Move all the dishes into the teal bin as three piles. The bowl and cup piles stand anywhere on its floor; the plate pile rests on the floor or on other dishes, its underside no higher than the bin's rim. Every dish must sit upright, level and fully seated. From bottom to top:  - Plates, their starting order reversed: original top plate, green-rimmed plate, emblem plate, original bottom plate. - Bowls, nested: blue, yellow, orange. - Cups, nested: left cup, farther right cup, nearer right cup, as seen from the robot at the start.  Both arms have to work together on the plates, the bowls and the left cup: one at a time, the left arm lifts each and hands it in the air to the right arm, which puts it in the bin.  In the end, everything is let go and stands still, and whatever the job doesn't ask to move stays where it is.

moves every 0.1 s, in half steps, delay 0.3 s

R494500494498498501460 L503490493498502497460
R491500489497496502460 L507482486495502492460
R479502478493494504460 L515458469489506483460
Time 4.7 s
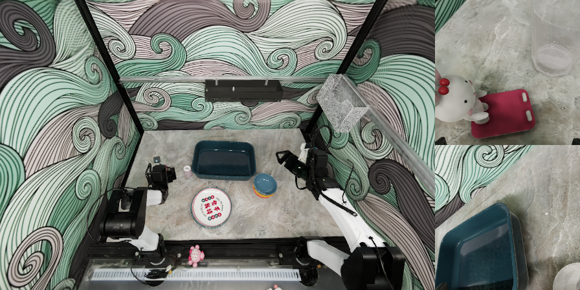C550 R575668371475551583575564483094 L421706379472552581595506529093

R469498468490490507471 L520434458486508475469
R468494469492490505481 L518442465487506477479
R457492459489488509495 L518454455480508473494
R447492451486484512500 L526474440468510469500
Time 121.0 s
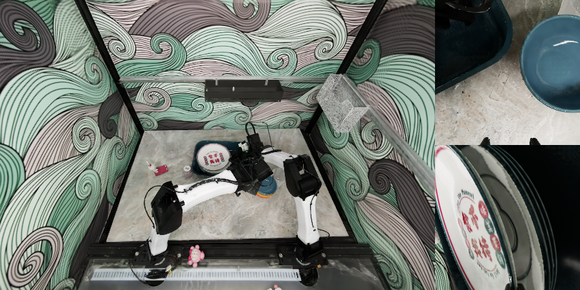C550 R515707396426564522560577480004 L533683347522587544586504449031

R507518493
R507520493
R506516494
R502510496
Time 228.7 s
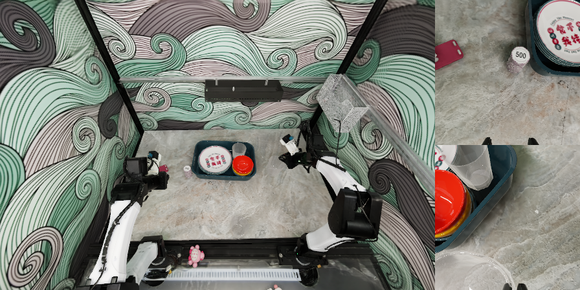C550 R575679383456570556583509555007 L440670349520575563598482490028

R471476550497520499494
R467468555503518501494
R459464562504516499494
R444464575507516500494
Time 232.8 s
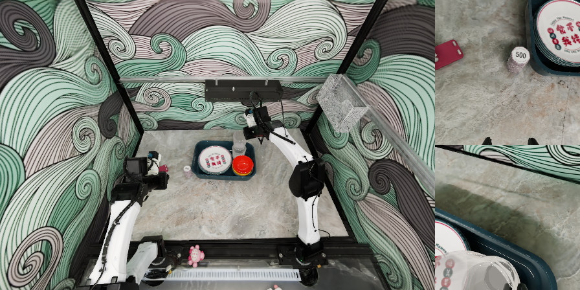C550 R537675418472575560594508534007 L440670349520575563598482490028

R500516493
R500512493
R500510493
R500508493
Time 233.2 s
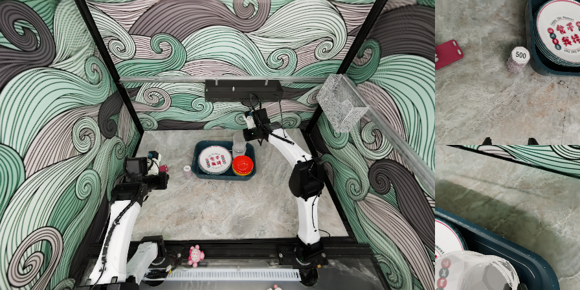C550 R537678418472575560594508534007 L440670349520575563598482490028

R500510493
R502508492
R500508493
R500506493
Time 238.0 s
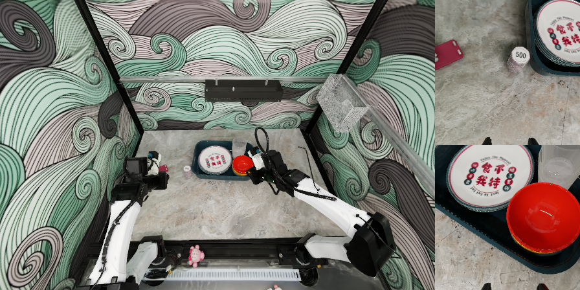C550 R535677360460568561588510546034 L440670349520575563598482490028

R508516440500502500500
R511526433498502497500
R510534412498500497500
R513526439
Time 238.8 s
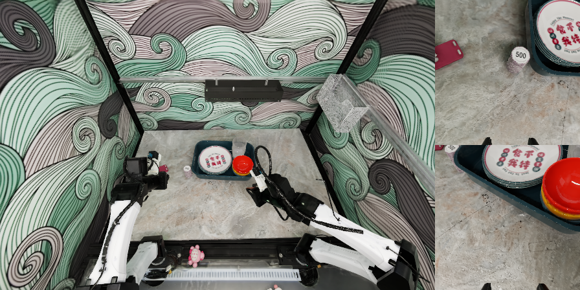C550 R533677338453563562584512553034 L440670349520575563598482490028

R523530447497508492500
R522534443497510492500
R521538426499506491500
R523532447499508491500
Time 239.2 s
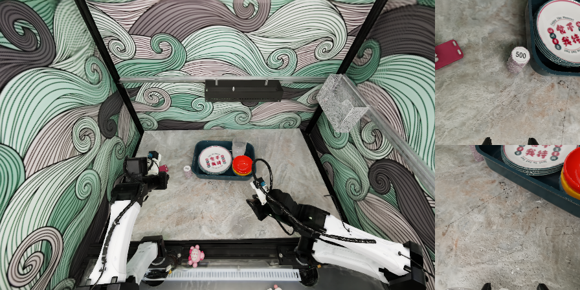C550 R532677326449562560582512556034 L440670349520575563598482490028

R528534465501514490500
R529536474502516489500
R525536469502512489500
R525532476503512491500
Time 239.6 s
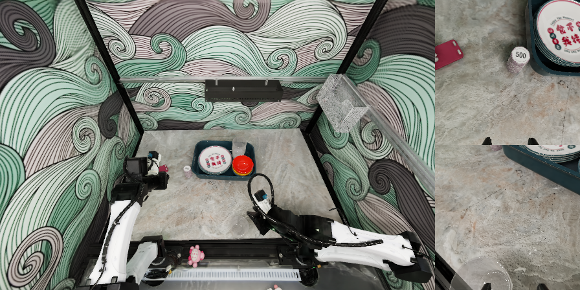C550 R531678314446561558579514559034 L440670349520575563598482490028

R527528487503514491500
R526528492505512490500
R526526500505512490500
R524528504505510490500
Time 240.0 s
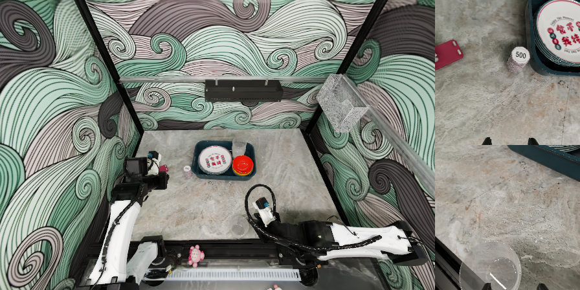C550 R531680307446561558580514559034 L440670349520575563598482490028

R522532505505510490500
R520534501505508490500
R519534500507506488500
R519530504507506488500
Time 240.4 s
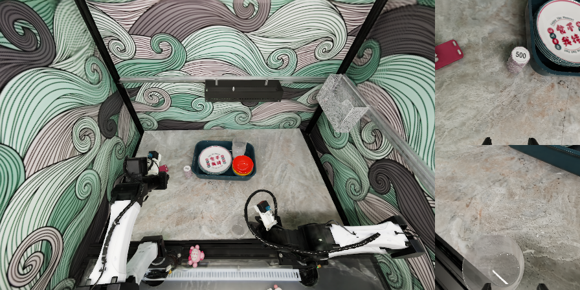C550 R532681305447561559581515557034 L440670349520575563598482490028

R518524510507506488500
R518520512507506488500
R517520511508506490500
R517520511508506490500
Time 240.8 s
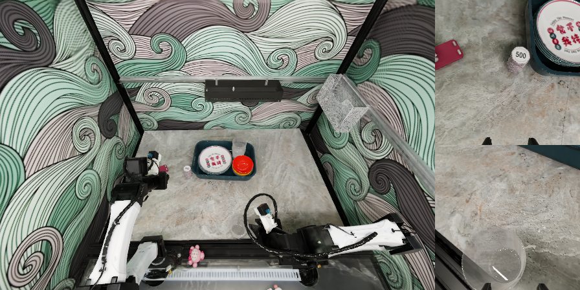C550 R532684304447561559581515557034 L440670349520575563598482490028

R517518511507506488500
R513514508506504491500
R509508506503502493500
R507506503
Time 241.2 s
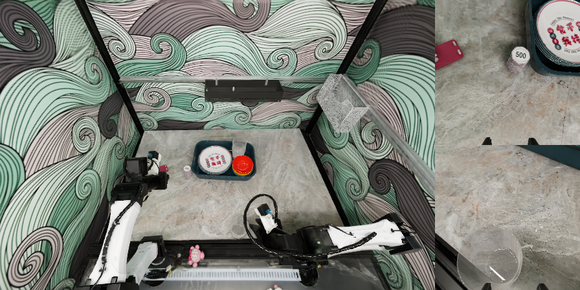C550 R533685304448561560582514556034 L440670349520575563598482490028

R506504501
R503502501
hold
hold
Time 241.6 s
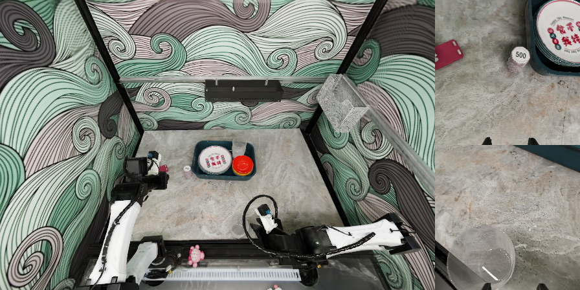C550 R534686305451561562583511555034 L440670349520575563598482490028

hold
R496508505
R489516509
R480532518
R469536518
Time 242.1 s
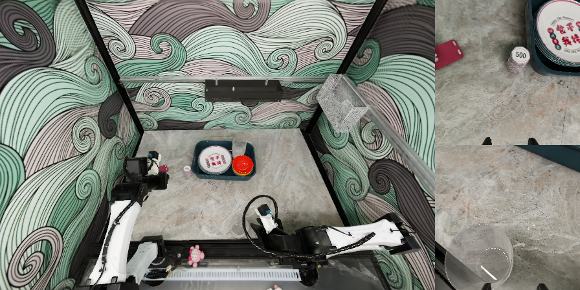C550 R535686305451562562583510555034 L440670349520575563598482490028

R464530511499494506500
R458520506498490508500
R458512506498490511500
R461510506495492510500
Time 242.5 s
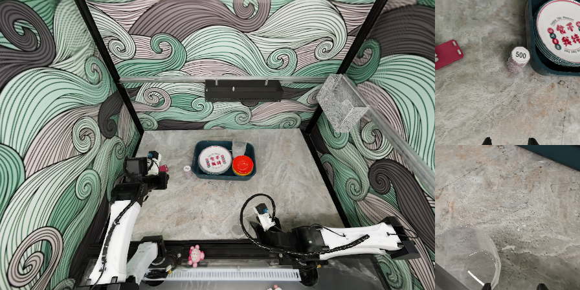C550 R535692309456563565585506552034 L440670349520575563598482490028

R465506501495492510500
R468504499495492510500
R470504498497492509500
R474504500497492509500
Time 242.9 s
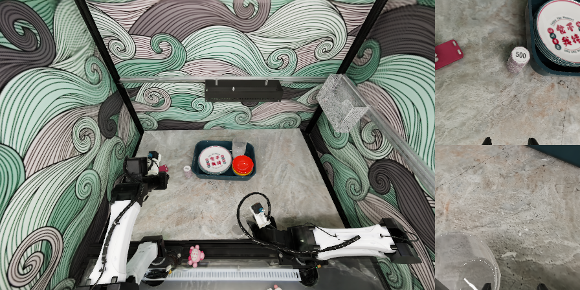C550 R532696311456562565585505552034 L440670349520575563598482490028

R474506500497492507500
R477508501497492507500
R479506497496492505500
R482504495496492505500
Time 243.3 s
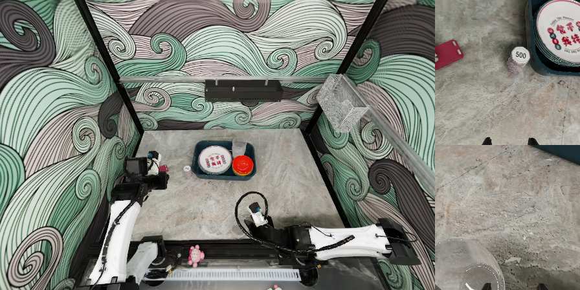C550 R530698312455562565585506553034 L440670349520575563598482490028

R486502493495492503500
R487502492495492503500
R488502493495494503500
R488502493495494503500
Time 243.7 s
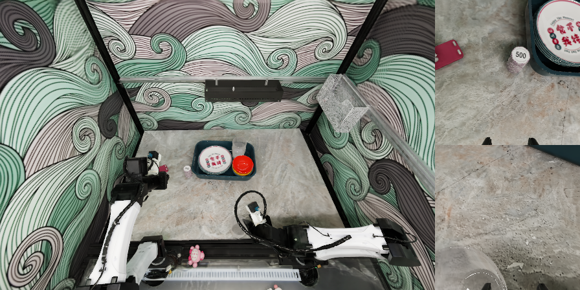C550 R529699313454561565585507553034 L440670349520575563598482490028

R490502495497494502500
R492500495
R495500496
hold
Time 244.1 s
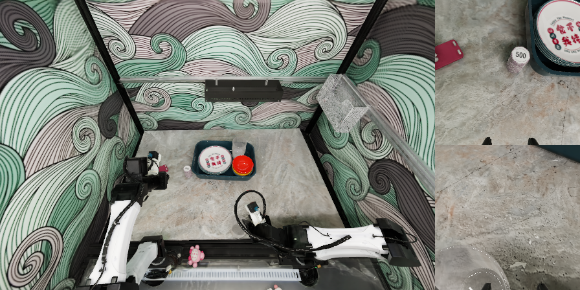C550 R528699313453562563584508554034 L440670349520575563598482490028

hold
hold
hold
R500498500500500500466
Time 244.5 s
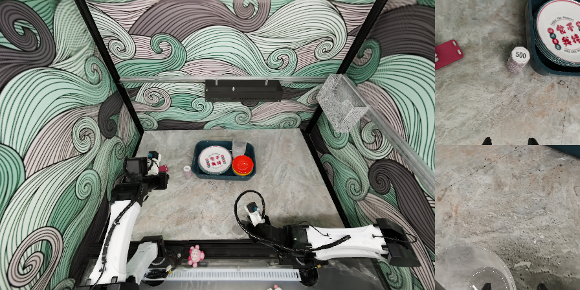C550 R528699312452562561583509556034 L440670349520575563598482490028

R500498500500500500466
R501500502500500500486
R503500501500502500494
R503500501500502500493
R503500501500502500493
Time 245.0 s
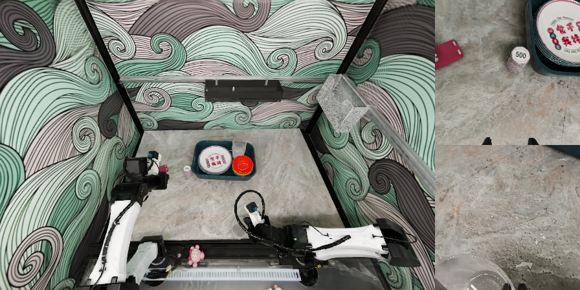C550 R527699312451562561582510556008 L440670349520575563598482490029

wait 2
R503488501
R502474503
R503440505
R498404508
R493370533
R497360557501502504493
